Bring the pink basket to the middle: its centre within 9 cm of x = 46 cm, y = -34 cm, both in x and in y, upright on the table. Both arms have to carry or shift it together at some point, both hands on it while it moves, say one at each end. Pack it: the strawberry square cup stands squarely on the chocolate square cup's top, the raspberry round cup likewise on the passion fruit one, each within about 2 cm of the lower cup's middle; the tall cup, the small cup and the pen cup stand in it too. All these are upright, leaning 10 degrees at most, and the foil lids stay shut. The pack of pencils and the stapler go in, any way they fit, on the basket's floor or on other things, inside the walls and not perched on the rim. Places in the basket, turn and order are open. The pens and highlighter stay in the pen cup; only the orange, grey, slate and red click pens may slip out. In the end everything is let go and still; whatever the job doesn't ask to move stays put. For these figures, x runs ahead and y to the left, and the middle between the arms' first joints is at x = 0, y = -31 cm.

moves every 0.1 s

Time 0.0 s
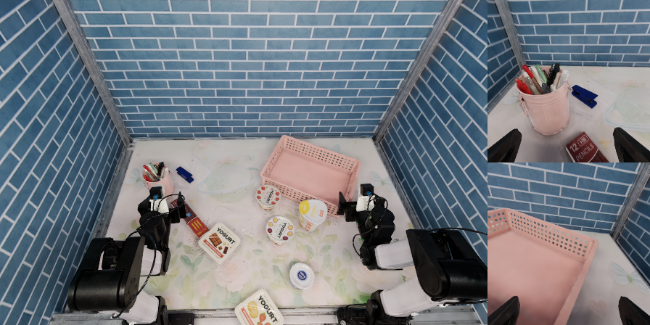C550 R599688375504520598599485499092 L437687370488518598599504512093

R498486499
R497473499499501501500
R476466494495506504500
R454469491489510507500
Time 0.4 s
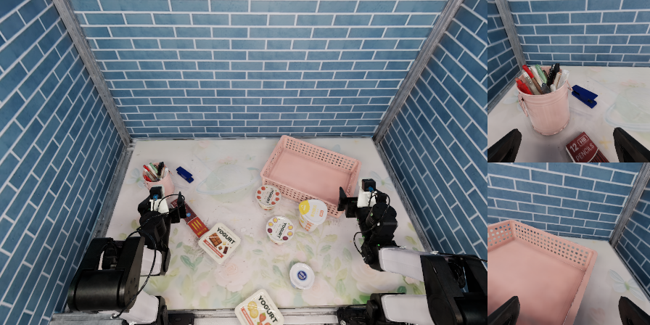C550 R596679374505518598599485498092 L437687370488518598599504512093

R438491485480516511491
R444513479472524511491
R453528471468530510492
R459530465469533508500
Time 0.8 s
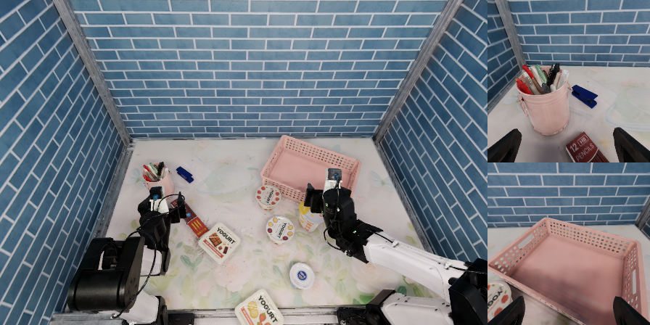C550 R563673370505539592600500495082 L437687370488518598599504512093

R463532458472534507500
R466531453475534506500
R470534447477533506500
R472534443478531505500
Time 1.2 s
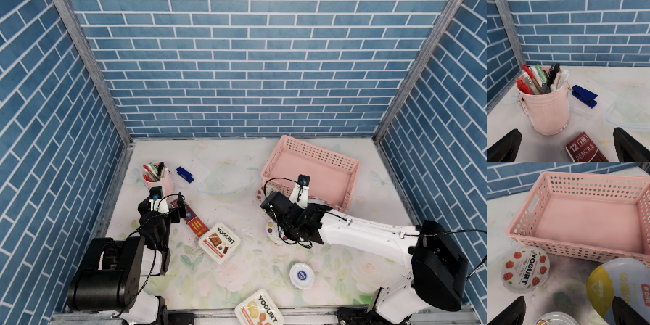C550 R543681360517562577597505475081 L437687370488518598599504512093

R475533442480530505500
R474532442480527505500
R481527450483524505500
R487521457485520503500
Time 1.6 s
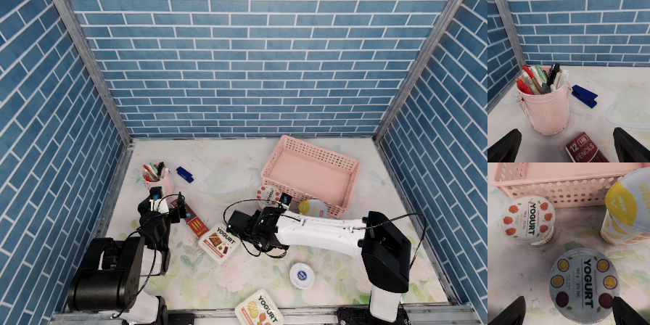C550 R527692344526578557587506452081 L437687370488518598599504512093

R500512471490515500500
R507504482493510498500
R512501489496506496500
R511499493497504495500
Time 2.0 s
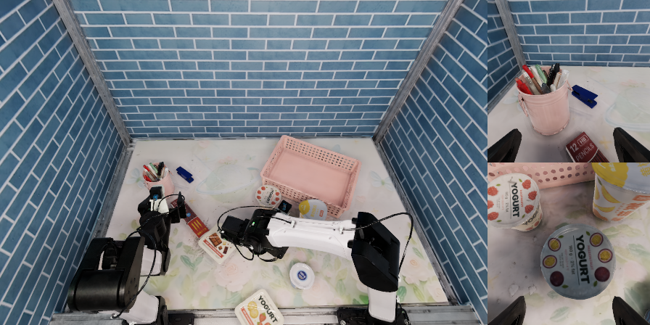C550 R526695339528582550583506444081 L437687370488518598599504512093

R510498495498502495500
R509498496498501494500
R508498497499501495500
R506499498499501496500
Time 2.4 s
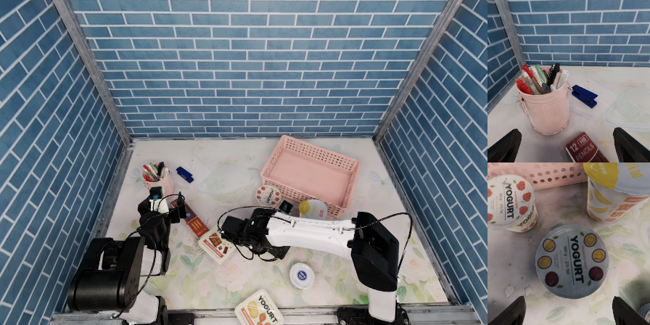C550 R528694338531582548582503442081 L437687370488518598599504512093

R505500499500500497500
R503500500
hold
hold
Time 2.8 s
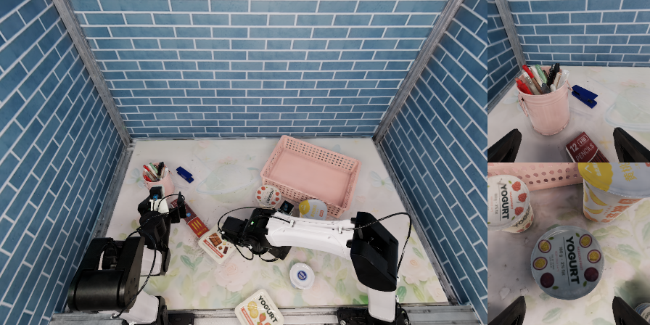C550 R528694338532582548581502442081 L437687370488518598599504512093

hold
R499513501501499499510
R498526501501499499510
R497537501501499499505
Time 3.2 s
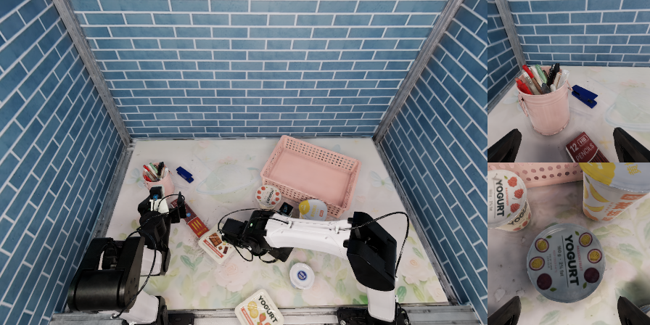C550 R529698338534581547581500442090 L437687370488518598599504512093

R495538501
R493530502
R496515508502500504500
R500506512502500504500
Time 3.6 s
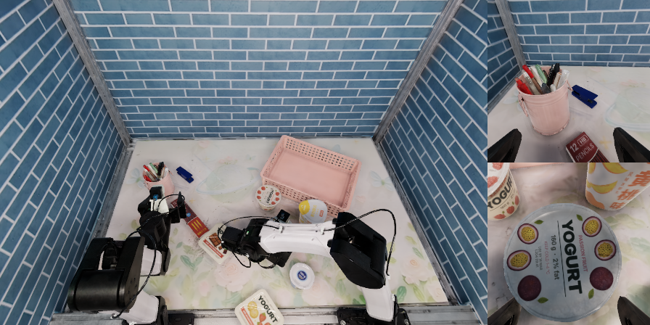C550 R528707338534581547582499442090 L437687370488518598599504512093

R504501515502500503500
R506499515
R507497514
R505496512
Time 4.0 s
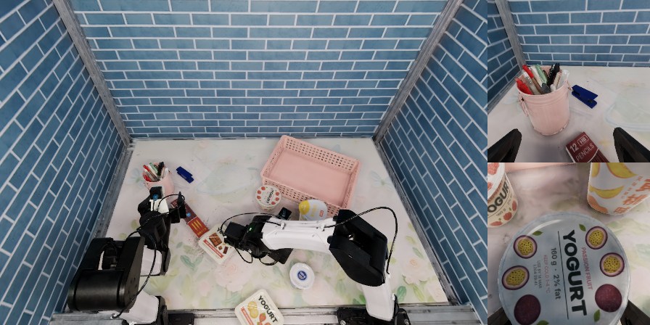C550 R530708340535582546581499442090 L437687370488518598599504512093

R505494512
R505492513502499502500
R504491512503499502500
R503491509503499502500
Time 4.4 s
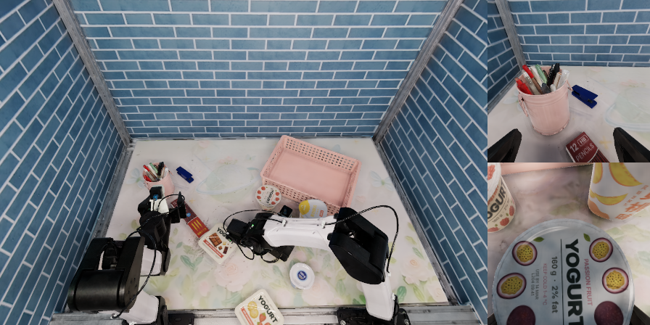C550 R531709342535582546581498442090 L437687370488518598599504512093

R501491507503499503500
R501491506503499503500
R501491506503499503500
R501491506503499503500
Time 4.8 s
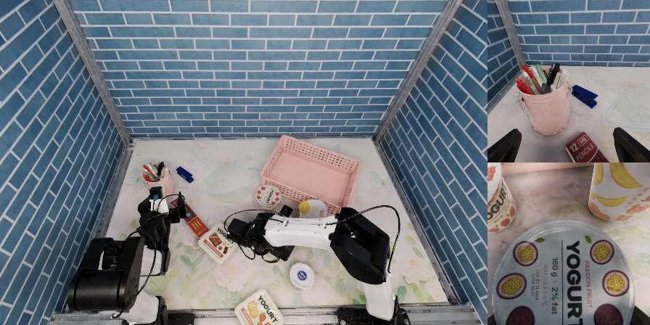C550 R532708343534582547582499443090 L437687370488518598599504512093

R500491506503500502500
R500494505
R500498503
hold
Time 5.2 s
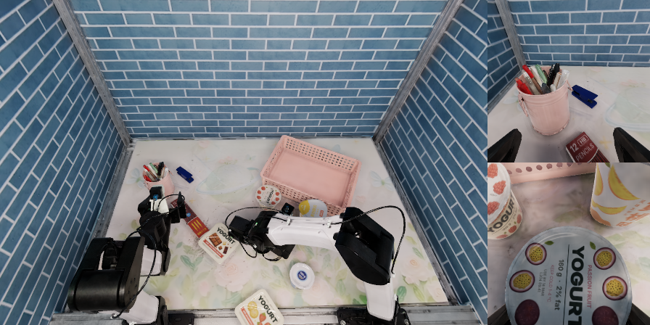C550 R532706344533581548582501443090 L437687370488518598599504512093

hold
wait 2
R501500502
R502500503
R502500503
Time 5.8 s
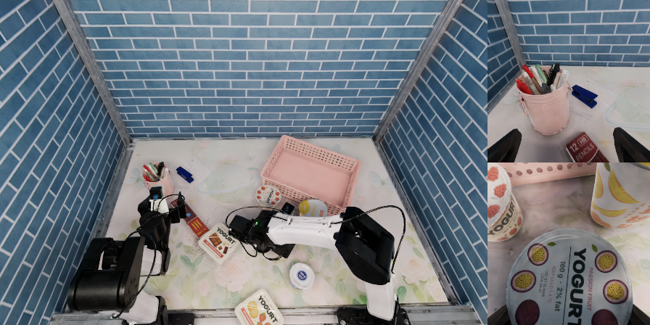C550 R532706344533581549582501442090 L437687370488518598599504512093

R502500502
R501500501499499500482
R500500500499499500482
R500500499499500500485
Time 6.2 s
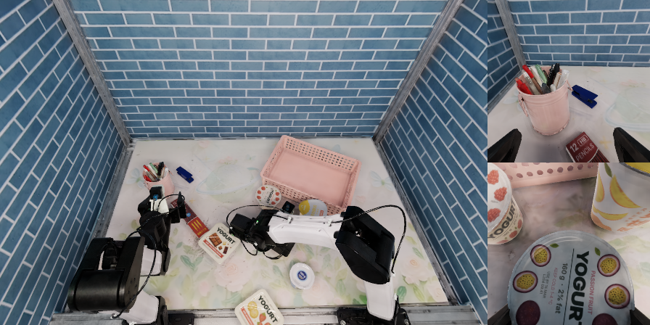C550 R532706345533581549582501443087 L437687370488518598599504512093

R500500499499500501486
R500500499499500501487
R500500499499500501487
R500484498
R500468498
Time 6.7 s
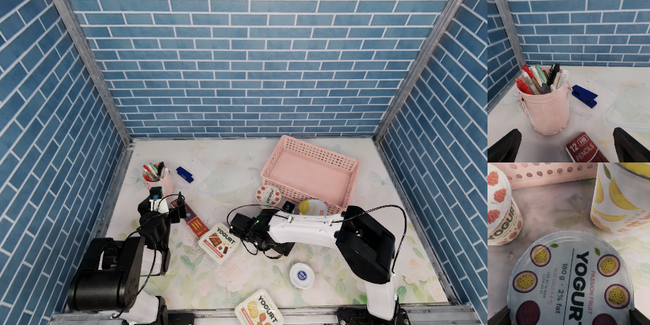C550 R533706346533581548582501442086 L437687370488518598599504512093

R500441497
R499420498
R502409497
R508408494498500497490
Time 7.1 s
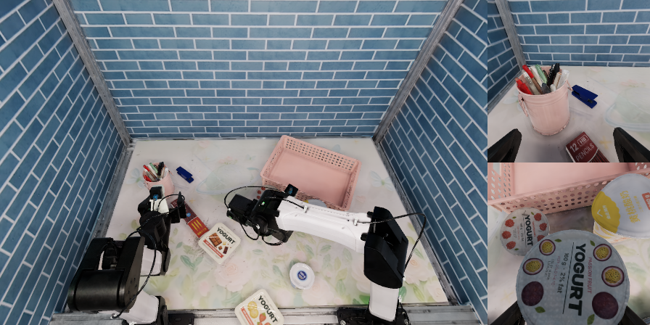C550 R529681347527582551581509442075 L437687370488518598599504512093

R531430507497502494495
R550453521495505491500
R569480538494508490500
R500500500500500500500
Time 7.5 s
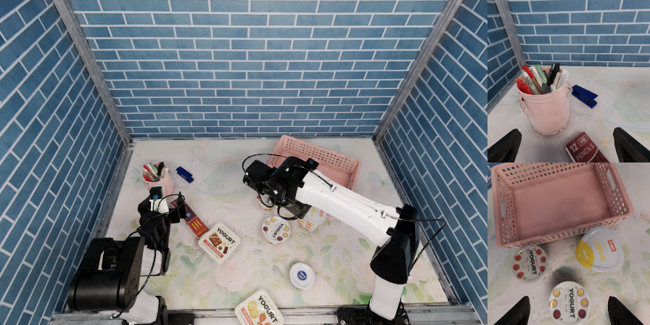C550 R543665356534581547576506435073 L437687370488518598599504512093

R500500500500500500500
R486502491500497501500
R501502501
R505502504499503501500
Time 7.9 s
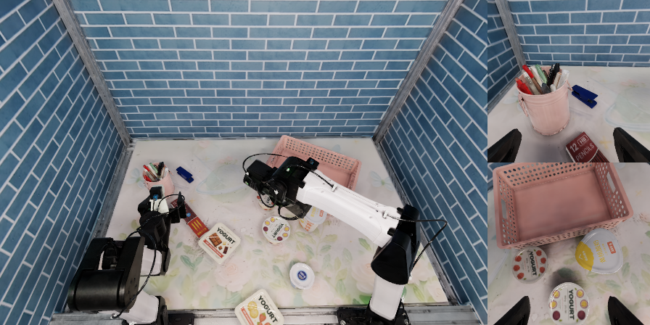C550 R541665355533581548577506437073 L437687370488518598599504512093

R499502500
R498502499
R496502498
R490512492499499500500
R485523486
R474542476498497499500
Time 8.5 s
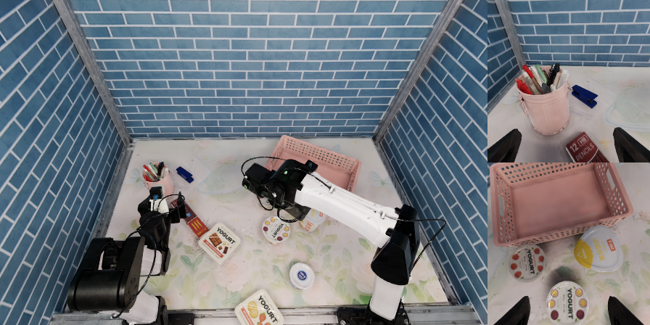C550 R540668353534581548578505437073 L437687370488518598599504512093

R467554470498497499500
R461561468498497500505
R459566468498498500505
R465561473
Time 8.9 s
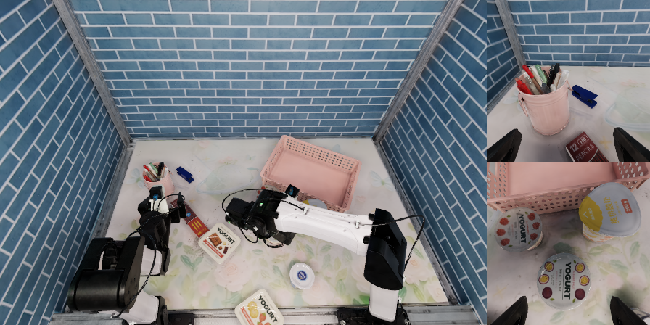C550 R530683342533581549582501443077 L437687370488518598599504512093

R471552478498500501500
R483533487
R491520494
R497514497
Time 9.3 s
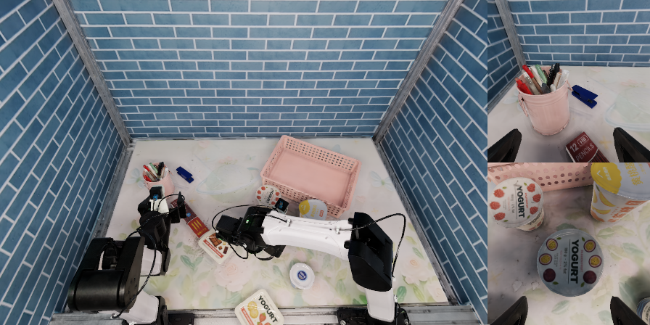C550 R524691338531581549582503443077 L437687370488518598599504512093

R499513497
R500513496
R500513496
R500512496
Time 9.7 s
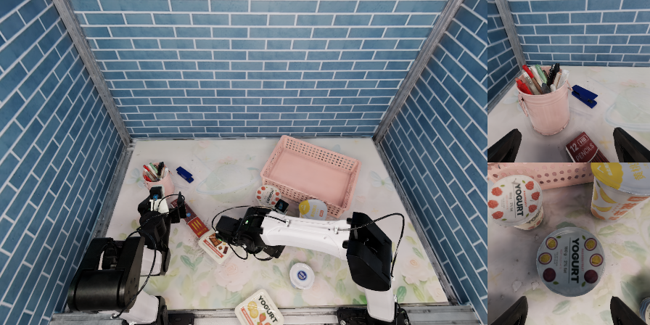C550 R524693338531582548582503443077 L437687370488518598599504512093

R500509497
R500504498
hold
hold
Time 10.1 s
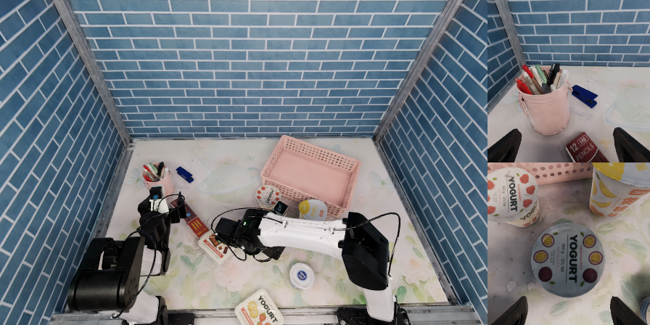C550 R524694338532582547582501442077 L437687370488518598599504512093

hold
R499512500501500500513
R499524501501500500513
R499534502501500499507
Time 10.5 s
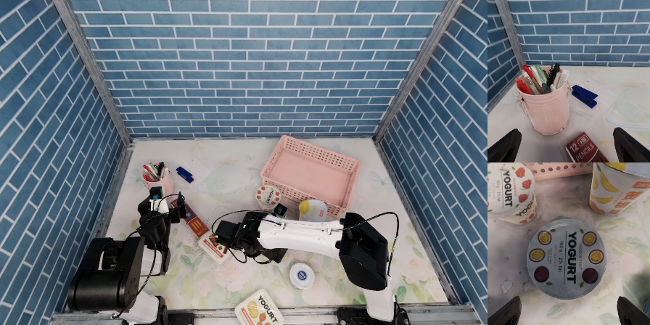C550 R525697337533582547582501442089 L437687370488518598599504512093

R498535503
R495526504
R499512510503500502500
R502502514503500503500
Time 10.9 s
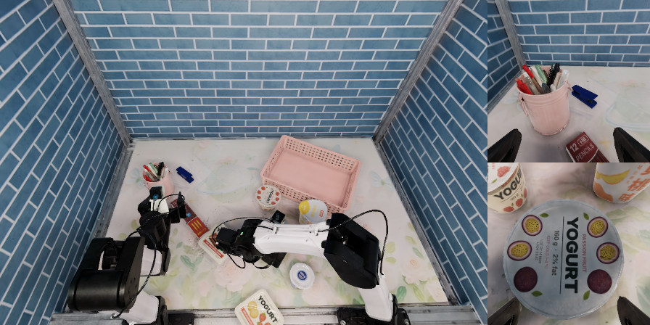C550 R525707337534582547582500442090 L437687370488518598599504512093

R506498516
R508495516
R507492516
R506490515
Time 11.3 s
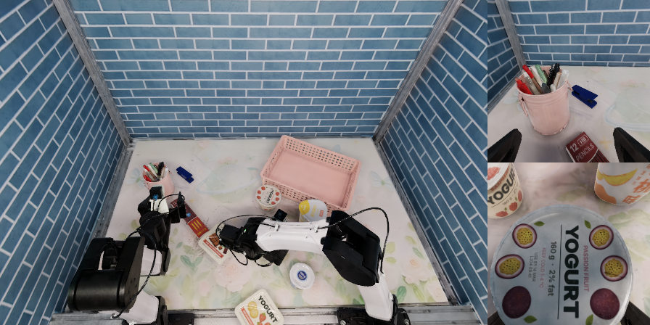C550 R527709340534582546581499441090 L437687370488518598599504512093

R506488514503498501500
R506486515503498501500
R505485514503499501500
R503485512503499501500
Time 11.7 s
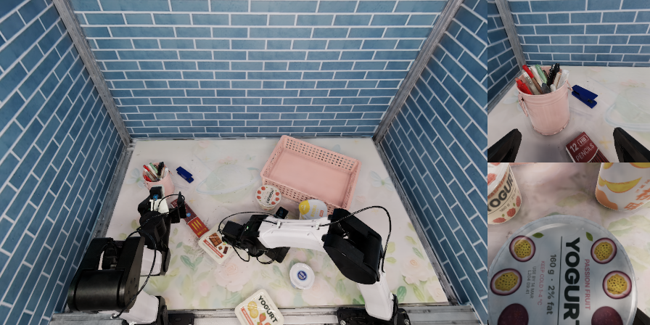C550 R528710342534582546581499442090 L437687370488518598599504512093

R502485510503499501500
R501485509503499501500
R501485509504499501500
R501485508504499501500
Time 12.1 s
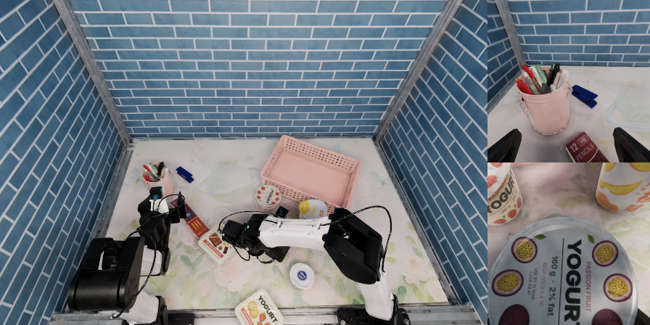C550 R528709342534582546582499442090 L437687370488518598599504512093

R501486508504499501500
R501489507503499501500
R501494504
R501499502
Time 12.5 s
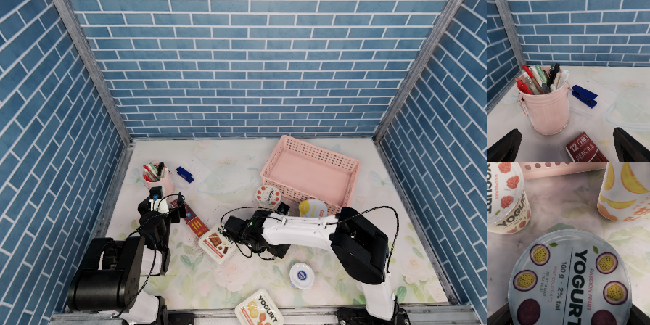C550 R528706344532581548582501443090 L437687370488518598599504512093

hold
hold
hold
hold
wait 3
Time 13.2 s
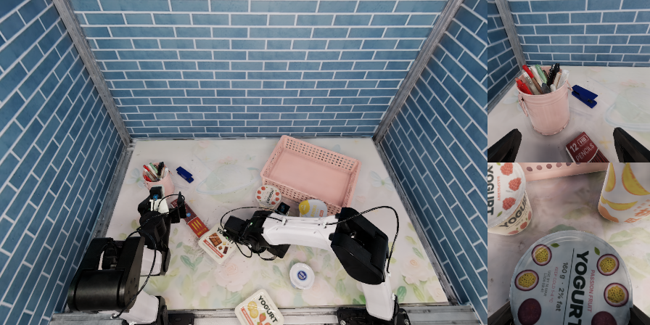C550 R528706344532581549582502443090 L437687370488518598599504512093

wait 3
R500500500
R501500501
hold
R501500502
R501500501500501500482
R501500501500501500482
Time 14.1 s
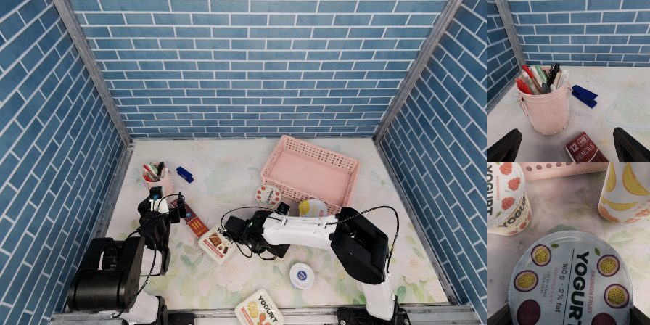C550 R529706344532581549582502443088 L437687370488518598599504512093

R501500501500501500485
R501500501500500500486
R501500501500500500486
R501500501500501500487
R501485501
R502469501
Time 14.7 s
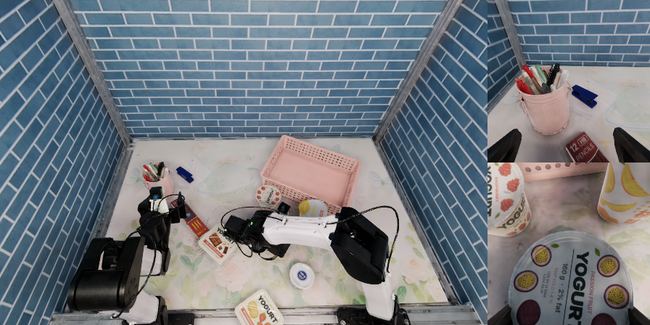C550 R529705345533581549582501443086 L437687370488518598599504512093

R505443504
R507421506500501501490
R513407509500502501490
R521406508
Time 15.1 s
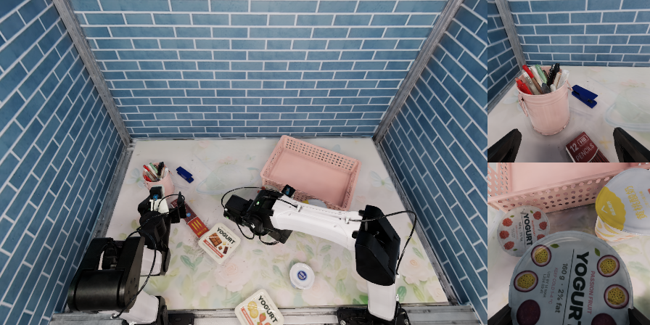C550 R529683349530581550580507440086 L437687370488518598599504512093

R539424516497503495490
R553441525496504493490
R565465537496506492490
R567480545497506494490
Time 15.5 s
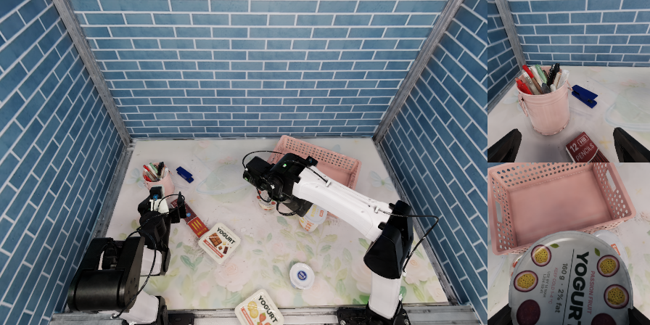C550 R545667360537582545574504432086 L437687370488518598599504512093

R564489550498505496490
R559491554500504498490
R554494557502503500490
R550497560503502501490
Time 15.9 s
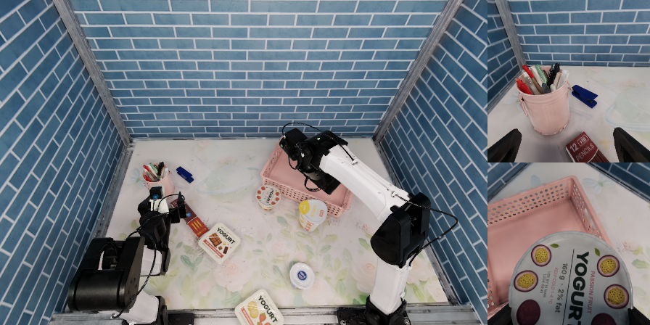C550 R569665376545581538565500424086 L437687370488518598599504512093

R546509563502502501490
R544521565501502501490
R541533564501502501490
R538537562502502502490
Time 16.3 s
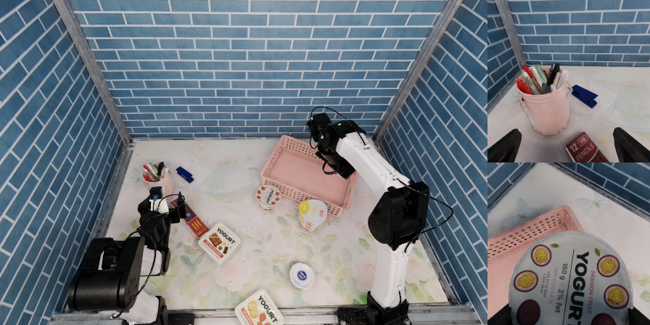C550 R586670391549581532559497419086 L437687370488518598599504512093

R529531555504501502490
R521524549505500502490
R507511535506498502490
R498502524506497502490
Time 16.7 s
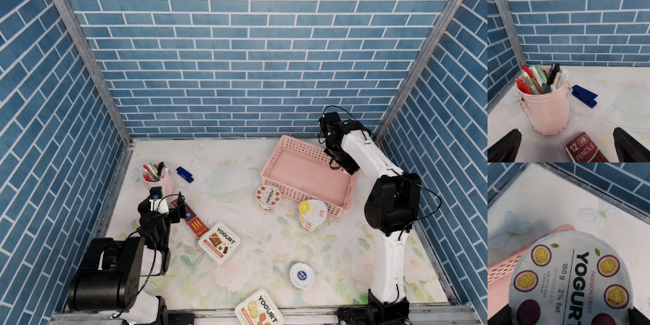C550 R598681403550581529555496416086 L437687370488518598599504512093

R492497517505497502490
R491497515505498503490
R491497514505498503490
R491500512504498502490
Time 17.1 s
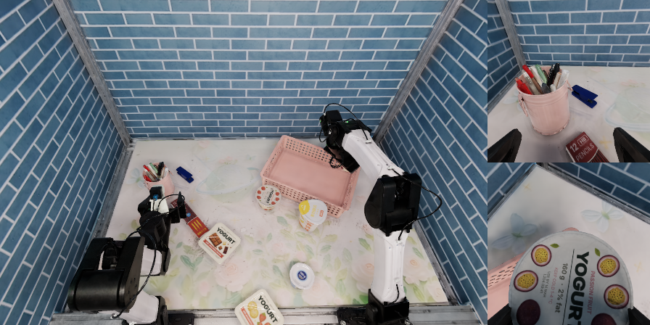C550 R597680405549581531555498417086 L437687370488518598599504512093

R493501510503498501490
R494502508
R495501505
R496499503
